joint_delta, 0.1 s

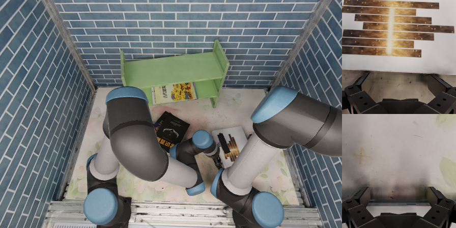R joints -214 -74 126 31 -263 -136, 300 -385 16, 4 -18 -98, -98 -19 0, 85. L joints -254 -63 128 -179 -91 2, 278 -190 12, 9 -40 -91, -97 -24 1, 85. Camera -113 29 1000, 55 3 -83, 2 -100 -2

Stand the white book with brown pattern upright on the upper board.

R502500501503498501501 L500488486530500500500
